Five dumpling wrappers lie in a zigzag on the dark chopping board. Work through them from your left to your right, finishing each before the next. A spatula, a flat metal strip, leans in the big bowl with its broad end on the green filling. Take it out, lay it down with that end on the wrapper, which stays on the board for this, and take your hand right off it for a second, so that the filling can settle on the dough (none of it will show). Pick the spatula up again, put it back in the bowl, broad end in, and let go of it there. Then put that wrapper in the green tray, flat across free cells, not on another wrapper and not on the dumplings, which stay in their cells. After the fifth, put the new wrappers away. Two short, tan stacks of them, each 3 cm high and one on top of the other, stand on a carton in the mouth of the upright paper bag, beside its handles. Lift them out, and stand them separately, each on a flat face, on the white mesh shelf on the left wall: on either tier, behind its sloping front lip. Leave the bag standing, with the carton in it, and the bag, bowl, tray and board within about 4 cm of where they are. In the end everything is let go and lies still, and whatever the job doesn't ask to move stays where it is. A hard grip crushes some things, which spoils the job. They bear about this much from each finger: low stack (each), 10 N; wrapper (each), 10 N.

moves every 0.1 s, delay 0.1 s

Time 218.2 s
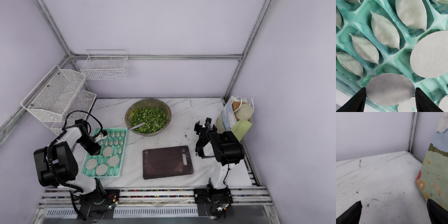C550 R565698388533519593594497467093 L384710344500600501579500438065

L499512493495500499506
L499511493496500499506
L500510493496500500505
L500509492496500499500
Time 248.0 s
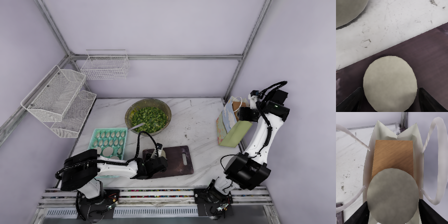C550 R601646365505578563600501491068 L485710333524573564594499465072

R502501501500500500495 L500499500500500500495
R501501501500500500495 L500499500500500500495
R501501500500500499495 L500499500500500500495
R501501500 L500499500500500500495
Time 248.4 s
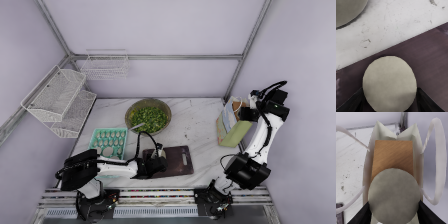C550 R601646365505578563600501491062 L485710333524573564594499465066

L500499500500500500495
L500499500500499500495
hold
hold
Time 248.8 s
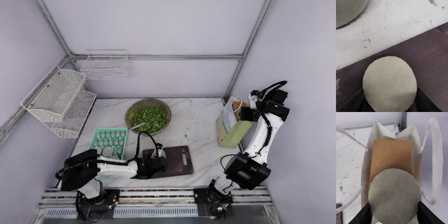C550 R602646365506578563600500491061 L485710333524573564594499465063

hold
R498495495 L500492500500500500509
R497489490 L500484500
R496487483 L500479500
R494484478 L501475501
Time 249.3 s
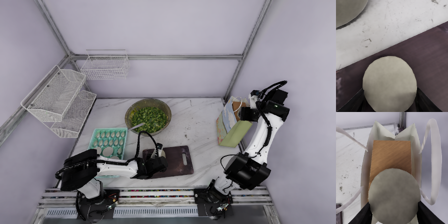C550 R602646365506578562600499491061 L484710333522574563594502465064

R493484476 L504473502502500497500
R491484479 L505478502502500496500
R488481481503498501500 L505481502502500496500
R488481483503498501500 L505483502502499496500
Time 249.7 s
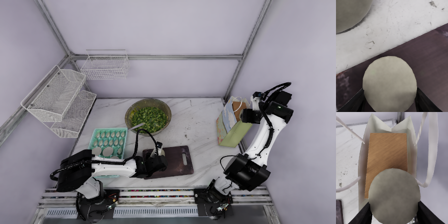C550 R603645361507579561599499489061 L484707332522574563594502465064

R488482483503498501500 L506481502502499496500
R488483483503498501500 L507480503502500495500
R489484485503498501500 L507480503502499495500
R489485486503498501500 L506483503502499495500
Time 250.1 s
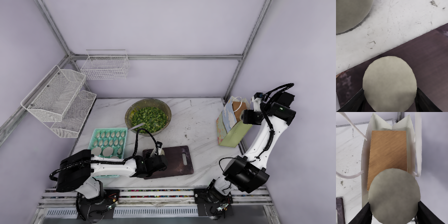C550 R602643358507579561599499489061 L484705332521575563594503465064

R489485486503497501500 L506484502502500495500
R489485487503497501500 L506485502502500495500
R489485489503498501500 L506485502502500495500
R489486491503498501500 L506487502502500495500
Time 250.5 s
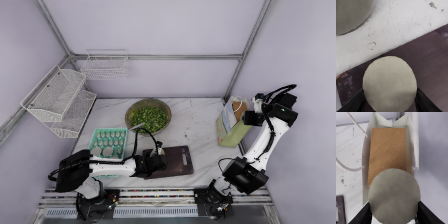C550 R602643356507579561599500490061 L484704333522574563594502465064

R489486492503498501500 L505491502502500497500
R490487493503498501500 L503496501
R490486493503498500500 L502498502
R492488494503498500500 L501498502
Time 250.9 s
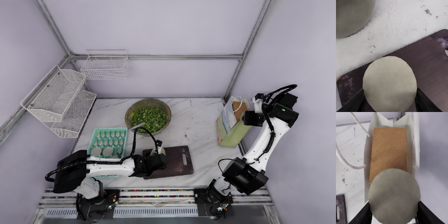C550 R601641355506579562600500490061 L485702333523573564594500465064

R494493496 L501499502
R497498498 L502499501
R500503500
R501503501
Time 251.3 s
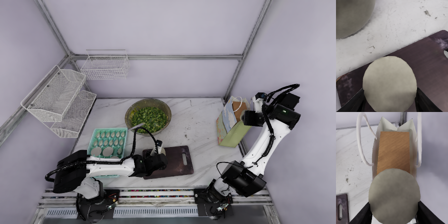C550 R599639354505577563600500492061 L485702333524573564594499465064

R502503501
R502503502
R502503502
R502503502
R502502501
R502502501
R502502501
R492501498 L494491502500498500500
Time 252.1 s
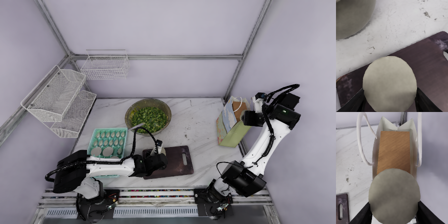C550 R599639354505577563600500492061 L485701333524572565594499466064

R483499494499499500500 L488482504500496500500
R470498489499498500500 L481470506501494500500
R461494484500498499500 L474462508501493500500
R459494480500498499500 L471463509501492501500
